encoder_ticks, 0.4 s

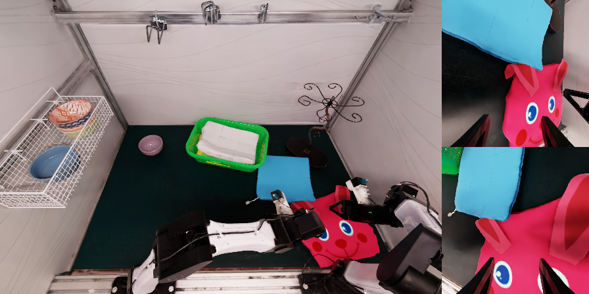R joints -43 77 43 -51 -35 -38, 227 -382 89, 45 36 -81, 4 -92 -39, 58. L joints -77 121 89 -18 -24 -84, 192 -205 101, 54 -48 -70, 9 -79 61, 60. Camera -58 60 793, 64 -1 -77, -1 -100 0
1563,2925,2541,1473,1646,1620,58,1175,3426,3058,1847,1770,1094,60

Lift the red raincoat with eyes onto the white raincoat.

1475,2958,2525,1394,1615,1463,64,1123,3503,3146,1791,1713,1024,61
